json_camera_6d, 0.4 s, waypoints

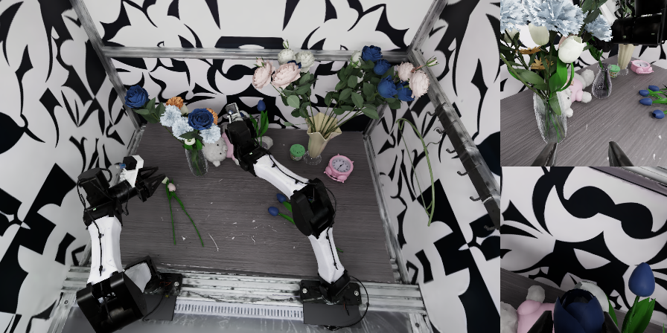R -37 -176 992, -5 -70 72, 95 -26 -19, 34. L -299 22 857, 70 -47 54, 70 57 -42, 38. Camera 997, 0 -57 -83
{"right": {"position": [-0.037, -0.176, 0.992], "rotation": [-0.320, -0.669, -0.671, 0.946, -0.261, -0.190], "gripper": 0.034}, "left": {"position": [-0.299, 0.022, 0.857], "rotation": [0.110, -0.676, -0.729, 0.705, 0.570, -0.423], "gripper": 0.038}}

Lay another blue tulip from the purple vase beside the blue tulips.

{"right": {"position": [-0.037, -0.177, 0.991], "rotation": [-0.327, -0.665, -0.672, 0.943, -0.270, -0.192], "gripper": 0.024}, "left": {"position": [-0.299, 0.022, 0.856], "rotation": [0.110, -0.676, -0.729, 0.703, 0.571, -0.423], "gripper": 0.038}}
